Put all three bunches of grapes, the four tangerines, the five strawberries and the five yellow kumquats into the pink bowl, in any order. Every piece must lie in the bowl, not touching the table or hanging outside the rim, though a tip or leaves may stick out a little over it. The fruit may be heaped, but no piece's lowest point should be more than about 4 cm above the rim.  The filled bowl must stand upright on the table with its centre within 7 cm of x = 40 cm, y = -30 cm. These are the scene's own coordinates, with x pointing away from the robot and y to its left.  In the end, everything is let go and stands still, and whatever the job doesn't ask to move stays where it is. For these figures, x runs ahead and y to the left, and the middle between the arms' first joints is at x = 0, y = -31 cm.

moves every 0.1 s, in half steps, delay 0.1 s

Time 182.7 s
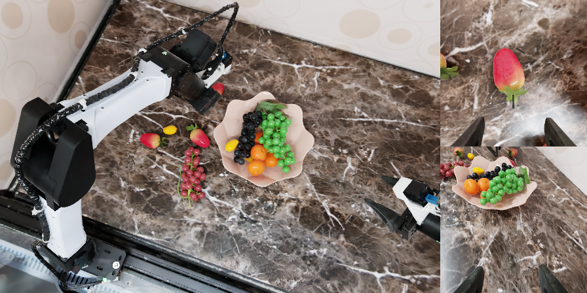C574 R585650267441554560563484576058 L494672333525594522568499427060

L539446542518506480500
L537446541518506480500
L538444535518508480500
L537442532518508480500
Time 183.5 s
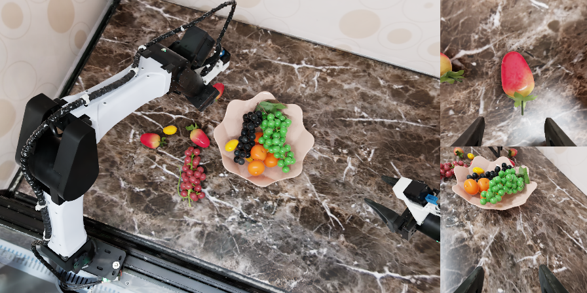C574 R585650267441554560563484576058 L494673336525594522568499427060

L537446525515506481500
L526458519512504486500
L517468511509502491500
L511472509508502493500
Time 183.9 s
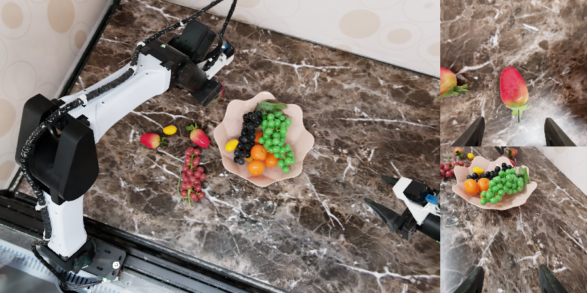C574 R585650267441554560563484576058 L497670338531592524567497425060

L508476507507500495500
L503480504506500497500
L500484500
L498494499
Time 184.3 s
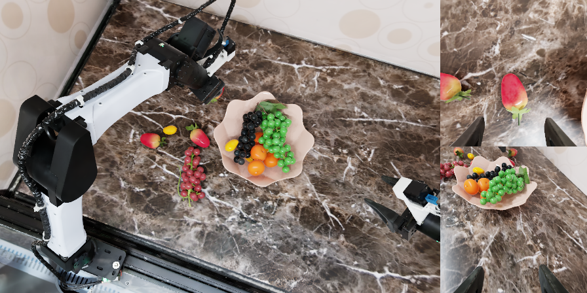C574 R585650267441554560563484576058 L498667340534590527566498425060

L495506497
L496512495
L496512495
L496512495
L495512497
L496512495
L496512495
L497510498
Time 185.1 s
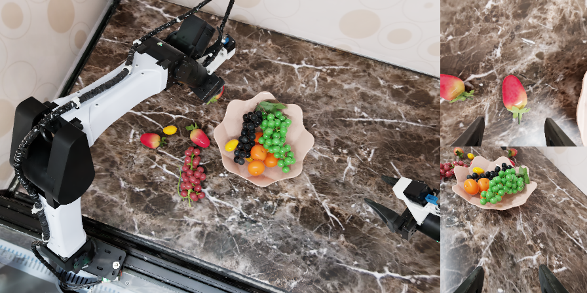C574 R585650267441554560563484576058 L498665340534590528566498425060

L498506499
hold
hold
L504524505500488500500
L510544508498478499500
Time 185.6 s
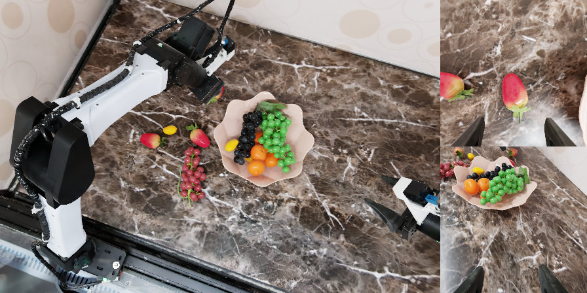C574 R585650267441554560563484576058 L498666340534590528567499425060

L515566510499474497500
L521582512498476499500
L521586512498484499500
L517580514498490499500
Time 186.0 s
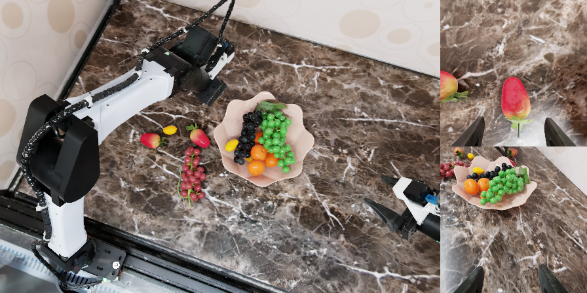C574 R585650267441554560563484576058 L499673341531590531573498432060

L514560512501494498500
L512546511
L510532506501496498495
L508526502498498499495
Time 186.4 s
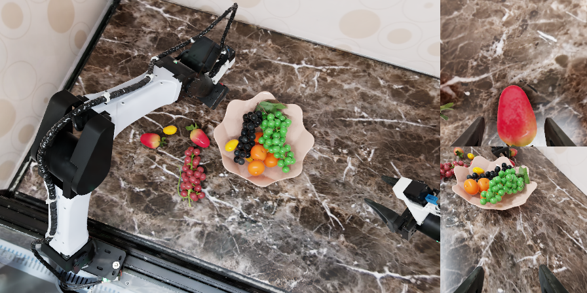C574 R585650267441554560563484576058 L501680343531589533575499434059

L505524498497498501494
L505526496497498501494
L505526496496498503494
L505526496496498503494
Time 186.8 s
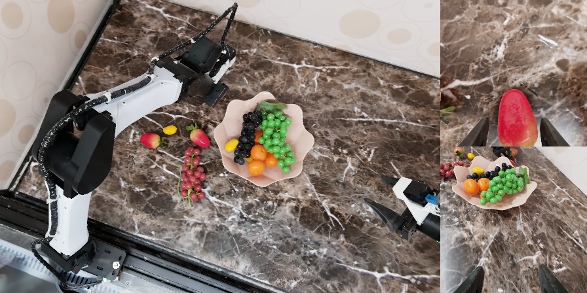C574 R585650267441554560563484576058 L501681343531589534575499434050

L504522493495500502494
L504510497497500501494
L503498499501500498494
L502494501501500498494
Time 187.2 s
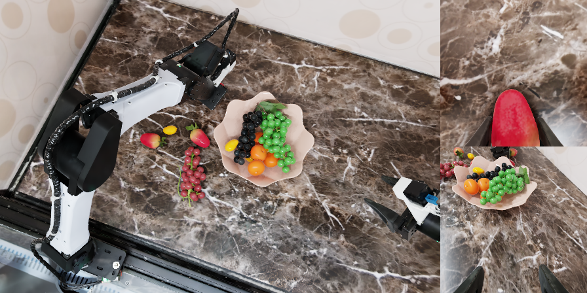C574 R585650267441554560563484576058 L501684342530590532576498435041

L502494501501500498494
L502496501500500500494
L502496501500500500494
L502496501500500500495
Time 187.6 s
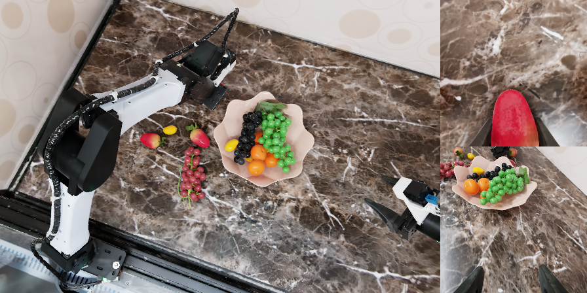C574 R585650267441554560563484576058 L501684343530590532576498435038

L502496501500500500507
L497474496
L495454493
L489422487
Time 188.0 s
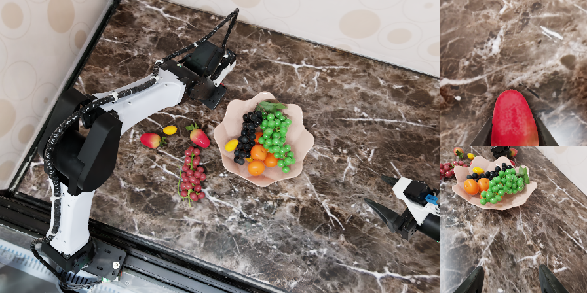C574 R585650267441554560563484576058 L501684342530590532576498435037

L485390482
L490394490
L497416498506500497500
L498450499
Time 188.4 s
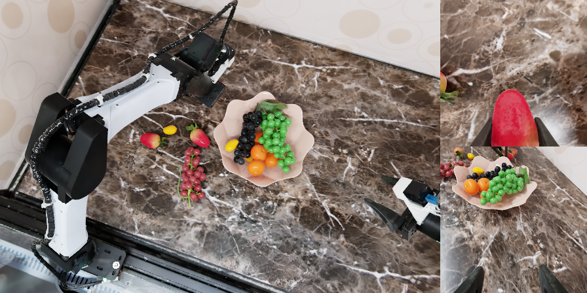C574 R585650267441554560563484576058 L500675340530590532576498435037

L496476495
L496478495
L497476498
L499474502
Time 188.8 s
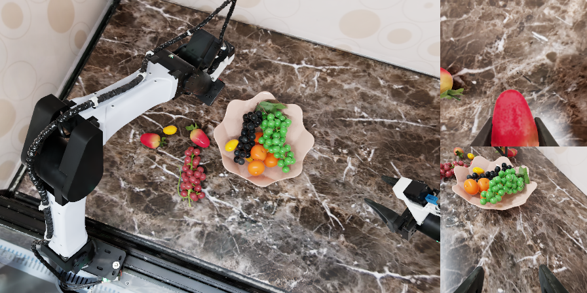C574 R585650267441554560563484576058 L499674340529590531576498435037

L501474503
L502478505
L503486504
L501496503
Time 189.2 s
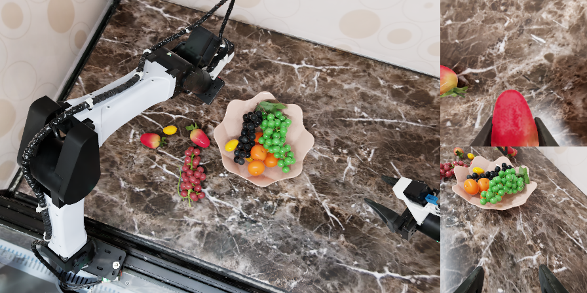C574 R585650267441554560563484576058 L499670340530590532576498435037

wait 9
L510484483499502497500
L519466465
L527450447496502495500
L530440434496502495500
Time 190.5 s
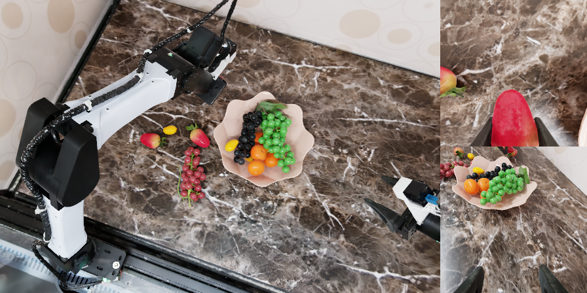C574 R585650267441554560563484576058 L501668338531590532575498434037

L528444429494500494500
L527456426494500494500
L525472422491500495500
L523488417489500499500
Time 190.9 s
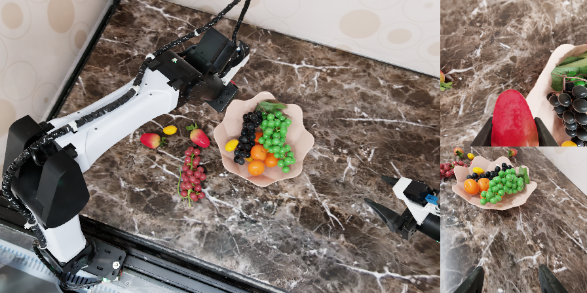C574 R585650267441554560563484576058 L509657328536588532573495432037

L522506411488498500500
L523514412488498500500
L522524414489498499500
L524524420490498497500
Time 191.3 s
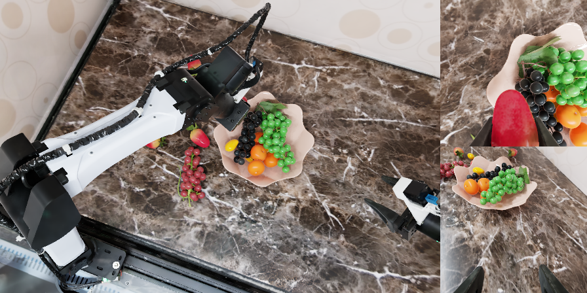C574 R585650267441554560563484576058 L515655315538588528571492430037

L524530428493496496500
L526530441497496494500
L520526456498496495500
L514528471498496495500
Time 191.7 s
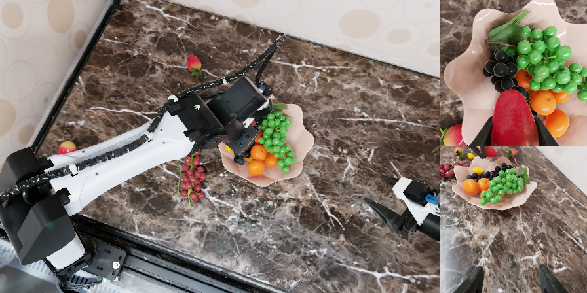C574 R585650267441554560563484576058 L520659303539589524570489429037

L511526481499494493500
L506528485500496496500
L506528485
L506522490
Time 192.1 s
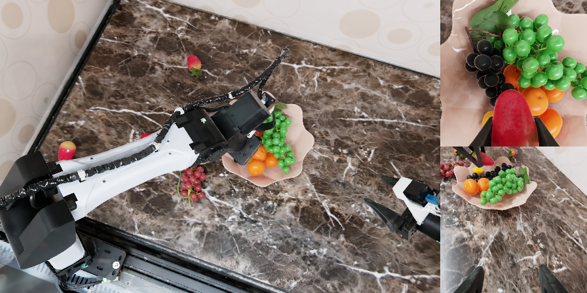C574 R585650267441554560563484576058 L522662299540589523570487430037

L502526492
L497532494
L496536495
L496534495
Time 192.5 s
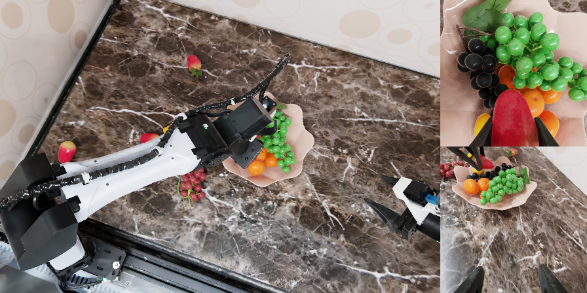C574 R585650267441554560563484576058 L523663298541588524570486430037

L497530498498498499517
L495528497497498501517
L493526496497498501510
L493526496
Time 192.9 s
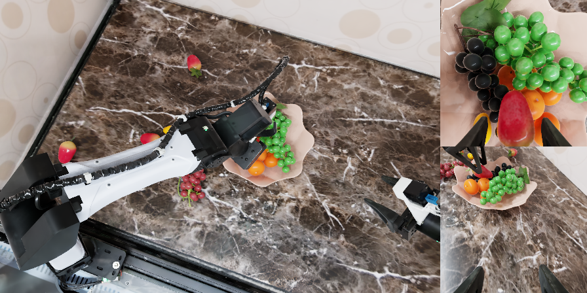C574 R585650267441554560563484576058 L523664298542587525570486430054

L493526496
L491526495
L493522496
L497516498
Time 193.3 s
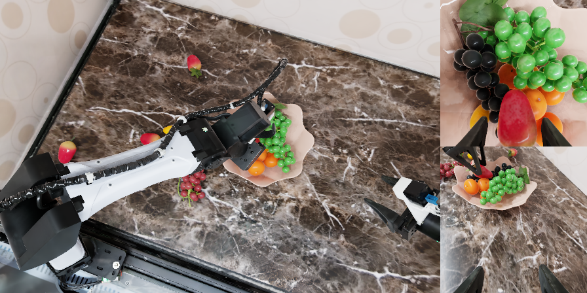C574 R585650267441554560563484576058 L523666297542588524570486430054

L500510500
L500508500
L498508499
L498508499
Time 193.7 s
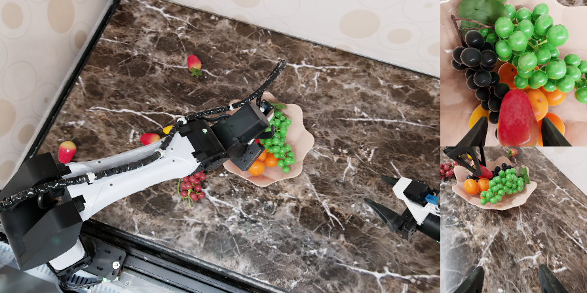C574 R585650267441554560563484576058 L523666298542587525570486430054

L498508499
L498506499
L498504499
hold
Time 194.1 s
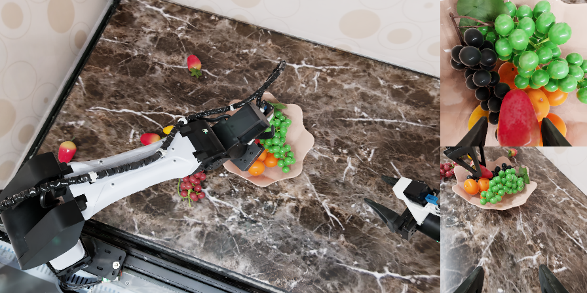C574 R585650267441554560563484576058 L523667297542588524571486431054

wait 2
L493474501
L488448500
L473426499499498502500
L463400500500496500500
L447392505503494499500
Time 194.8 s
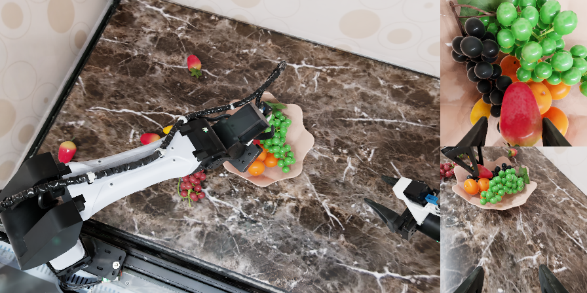C574 R585650267441554560563484576058 L520666296538590522571486431054

L434396504503492499500
L421420502499492502500
L411438499498494503500
L404458495496494507500
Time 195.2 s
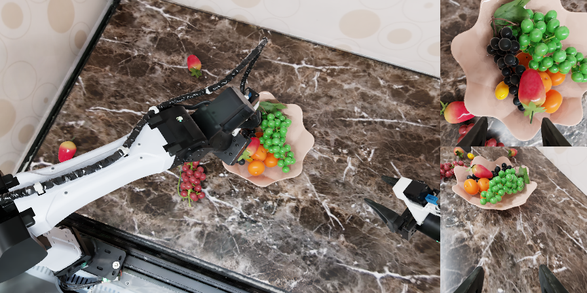C574 R585650267441554560563484576058 L510653299538589525575486436054

L399474488495496509500
L402482487495496509500
L402486487495496509500
L406488489496496507500
